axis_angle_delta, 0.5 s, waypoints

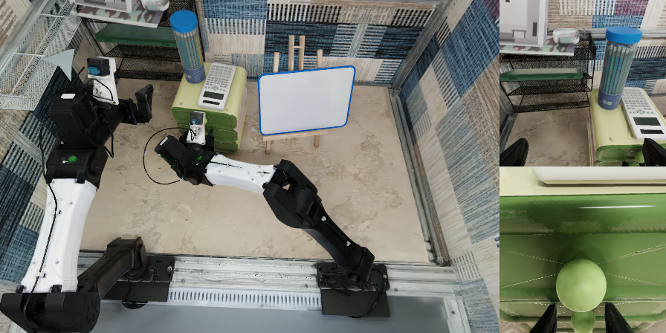R 392 145 145, 94 -10 -32, -12 -99 -2, 42. L 344 285 384, 97 -17 -18, -17 -99 1, 92. Camera -144 -7 907, 48 1 -88, 3 -100 1

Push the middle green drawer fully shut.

right position: -4.2 -2.9 -2.0; rotation: -0.32 0.36 0.88 4.6; gripper: 5.0
left rotation: -0.44 -0.60 0.67 0.1; gripper: 9.3
